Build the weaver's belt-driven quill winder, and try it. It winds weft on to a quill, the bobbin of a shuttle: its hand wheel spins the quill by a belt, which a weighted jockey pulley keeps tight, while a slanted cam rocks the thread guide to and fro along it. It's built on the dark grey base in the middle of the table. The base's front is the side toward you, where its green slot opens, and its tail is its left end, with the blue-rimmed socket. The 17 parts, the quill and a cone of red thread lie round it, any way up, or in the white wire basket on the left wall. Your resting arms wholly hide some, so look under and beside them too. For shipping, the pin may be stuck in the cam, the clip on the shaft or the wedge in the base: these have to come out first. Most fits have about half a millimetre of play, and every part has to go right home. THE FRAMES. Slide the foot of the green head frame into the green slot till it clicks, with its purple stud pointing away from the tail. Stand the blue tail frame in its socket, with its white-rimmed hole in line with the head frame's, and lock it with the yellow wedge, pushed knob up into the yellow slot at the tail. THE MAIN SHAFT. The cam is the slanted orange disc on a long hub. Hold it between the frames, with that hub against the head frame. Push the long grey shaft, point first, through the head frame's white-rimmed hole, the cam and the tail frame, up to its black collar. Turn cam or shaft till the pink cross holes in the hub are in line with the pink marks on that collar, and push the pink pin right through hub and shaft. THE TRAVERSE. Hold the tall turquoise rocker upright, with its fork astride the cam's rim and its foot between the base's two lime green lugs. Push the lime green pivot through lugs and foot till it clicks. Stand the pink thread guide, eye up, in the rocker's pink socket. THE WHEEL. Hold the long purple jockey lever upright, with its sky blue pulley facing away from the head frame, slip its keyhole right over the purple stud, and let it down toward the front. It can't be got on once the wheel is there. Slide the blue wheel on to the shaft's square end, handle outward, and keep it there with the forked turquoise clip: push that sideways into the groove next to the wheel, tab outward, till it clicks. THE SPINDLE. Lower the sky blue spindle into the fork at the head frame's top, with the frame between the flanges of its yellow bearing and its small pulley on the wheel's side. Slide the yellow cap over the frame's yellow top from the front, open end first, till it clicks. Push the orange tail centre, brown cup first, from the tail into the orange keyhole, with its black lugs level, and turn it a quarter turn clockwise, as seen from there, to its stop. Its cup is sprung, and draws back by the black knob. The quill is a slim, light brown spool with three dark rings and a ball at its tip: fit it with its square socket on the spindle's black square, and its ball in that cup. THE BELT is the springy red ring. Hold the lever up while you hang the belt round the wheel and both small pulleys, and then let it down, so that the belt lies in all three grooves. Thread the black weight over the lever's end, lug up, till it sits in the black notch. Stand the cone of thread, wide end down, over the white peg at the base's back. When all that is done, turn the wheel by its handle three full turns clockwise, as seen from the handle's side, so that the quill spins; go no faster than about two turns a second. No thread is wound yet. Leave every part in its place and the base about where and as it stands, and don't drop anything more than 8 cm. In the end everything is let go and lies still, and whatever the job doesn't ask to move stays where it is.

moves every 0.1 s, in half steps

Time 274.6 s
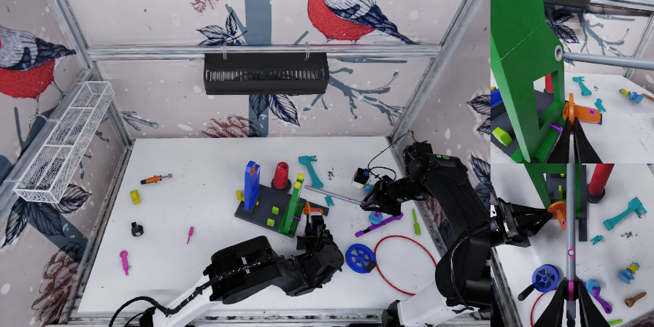C550 R587675361455587519540501592020 L550695362499507600600494501005

L499494498
L499494498
L499494498
L499494498
L499494498
L499494498
L499494498
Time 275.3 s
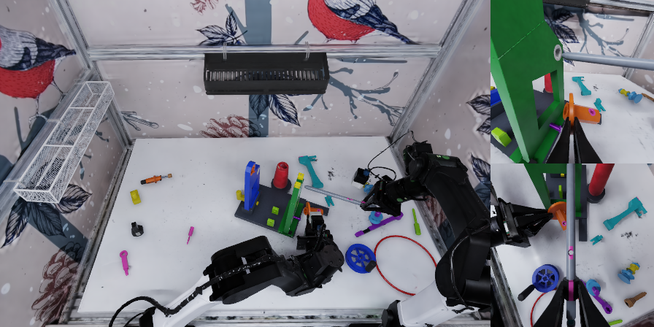C550 R587675361455587519540501592020 L550695362500507600600494501005

L499494498
R496502501501500502500 L500494500
R490504503501500504500 L500494500
R485504504 L500494500
R482504506 L500494500
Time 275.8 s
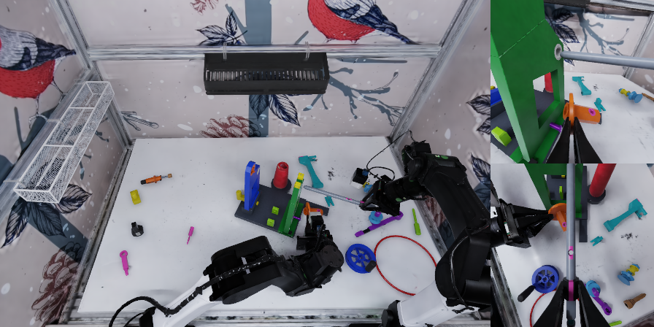C550 R586675361455587519539501592020 L550695362500507600600494501005

R484504505 L500494500
R482504506499502506500 L500494500
R483502508499504506500 L500494500
R485502507499502506500 L500494500
R488502504 L500494500
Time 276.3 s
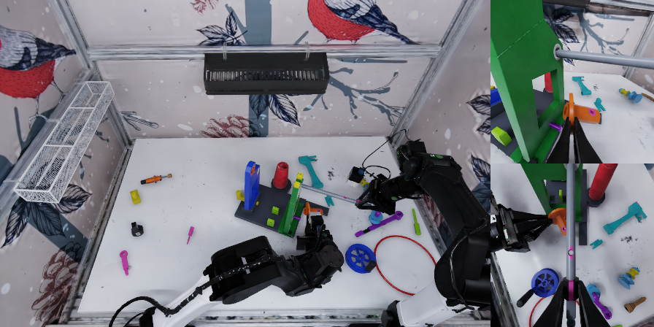C550 R584675362454587519539501592020 L550695362500507600600494501005

R491502502 L500494500
R493502500 L500494500
R493502500 L500494500
R494502499 L500496500
R496502498
hold
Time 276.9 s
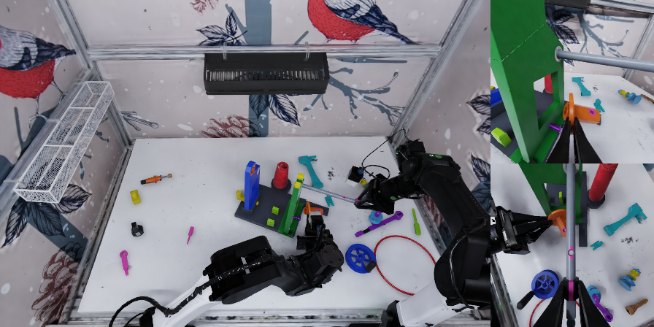C550 R583675362453586519539501592020 L550694362500506600600493501005

hold
hold
hold
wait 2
R494500502
R490500503
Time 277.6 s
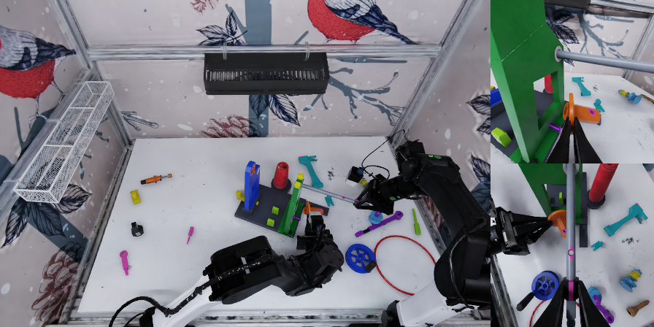C550 R582676362453586519539502592020 L550694362500506600600493501005

R486500505
R485500507
R483500508
R483498508
R489498506
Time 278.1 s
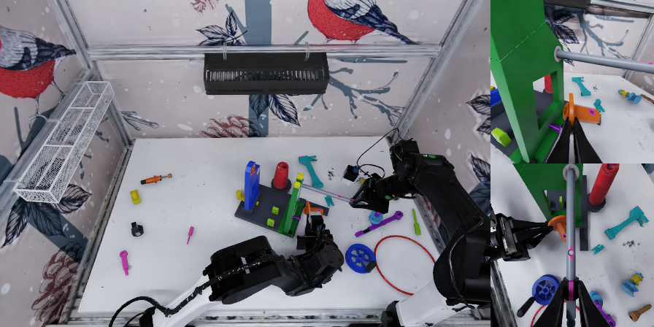C550 R579676363452586519540502592020 L550694362500506600600493501005

R495498504
hold
hold
hold
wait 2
R502498503
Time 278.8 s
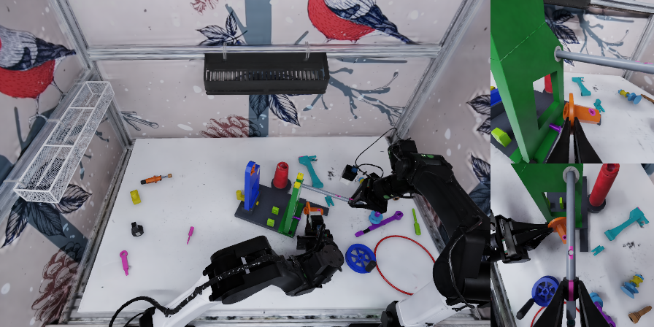C550 R579676364452586519540502592020 L550694362500506600600493501005

R502496503
R502498503
R504498502
R503498500
R503498500
L506480495500504500495
L513460490499508498495
L520432477498510497495
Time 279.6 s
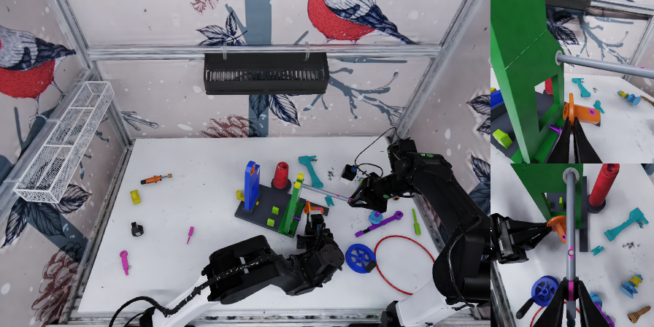C550 R579676364452586519539502592020 L550691362500506600600492501005

L526414465496512495495
L534412449495516496495
L536420442496518501495
L528424451497526512495
L520420464497530522495
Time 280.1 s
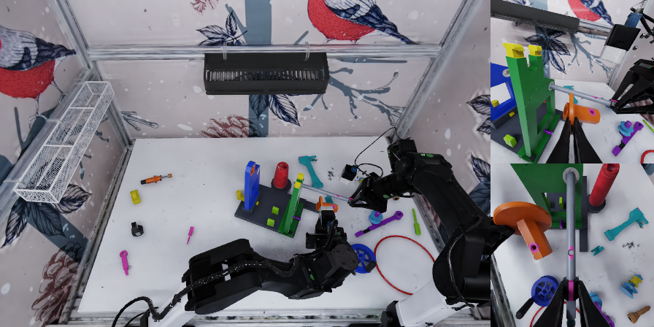C550 R579676364452586519539502592020 L555671353509506599599488492005

L503416485500544540495
L494416495506554554495
L483426501516564566495
L482432503525570572495
L484440505530574562495
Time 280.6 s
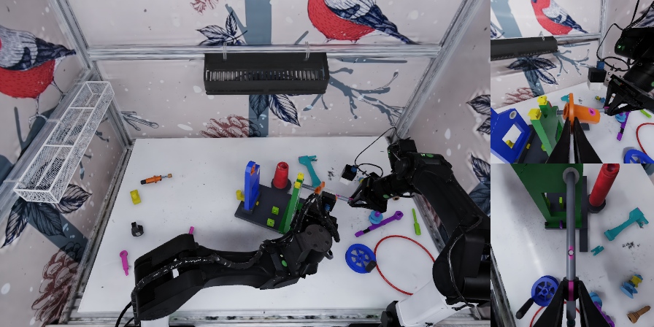C550 R579676364452586519539502592020 L547652353536506593592515464005

L486440505532576551495
L481446525512568516495
L473452541495558486495
L460472543470548460495
L450492536453540445495
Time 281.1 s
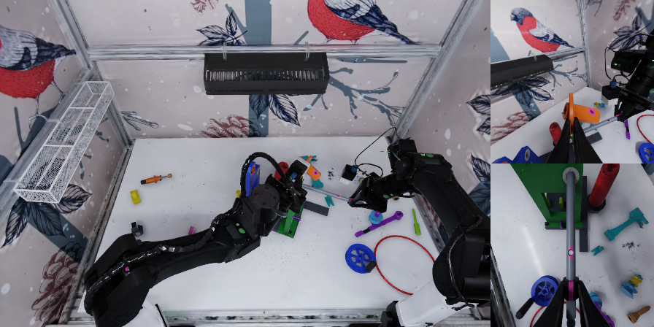C550 R579676364452586519539502592020 L534638364558501581580515442005

L437504520438538436495
L427502510431534427495
L418500498425532419495
L411500490420530415495
L423514478420526415495
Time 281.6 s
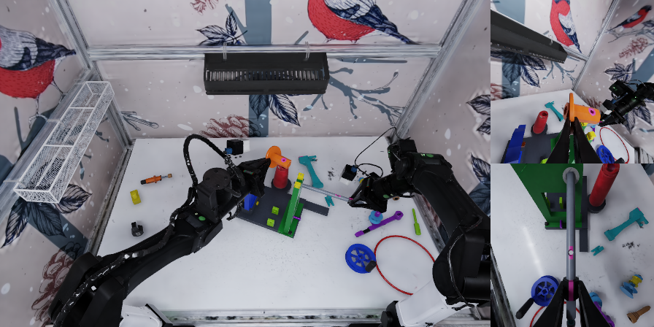C550 R579676364452586519539502592020 L513636369566501575568456441005

L431524472421522420495
L473552478437508445495
L501568492454494470495
L528584516479482511495
L538598539496472544495
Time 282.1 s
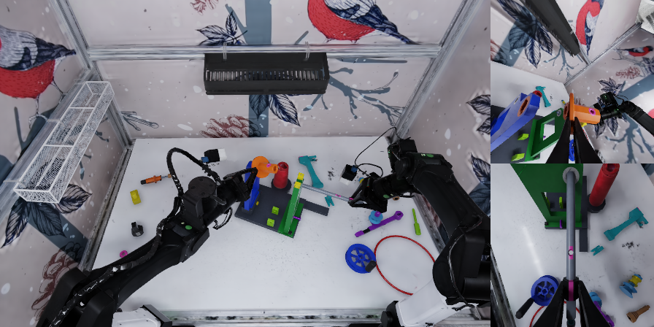C550 R579676364453586519539502592020 L509645367565508576555427460005

L541610560505472562495
L538604569512474569495
L537582568516480561495
L540570562517486552495
L539558551516490538495
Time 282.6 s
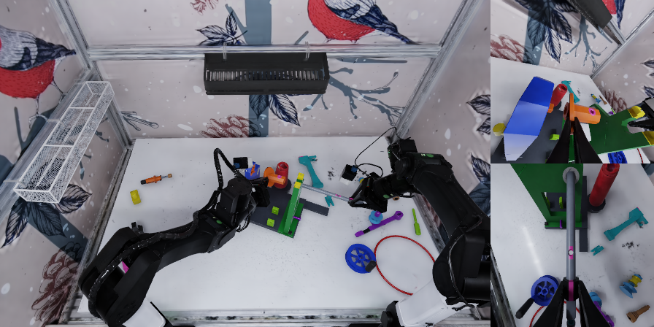C550 R579676364453586519539502592020 L517667376549528583582454467005

L540548542514494525495
L538526529513496513495
L539508521511498504495
L531492514510500500495
L523488513509500498495
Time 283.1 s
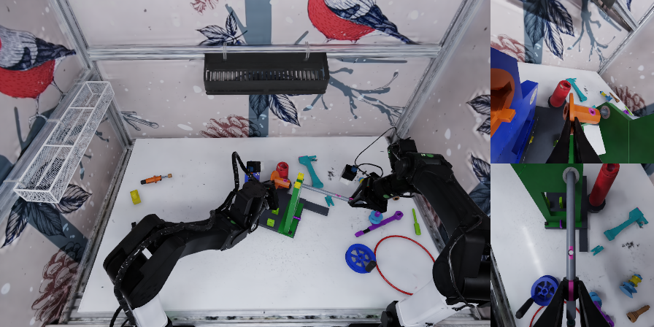C550 R579676364453586519539502592020 L521674379545530584587462467005

L515492513507500500495
L514496512
L514498512
L516498511
L513500507
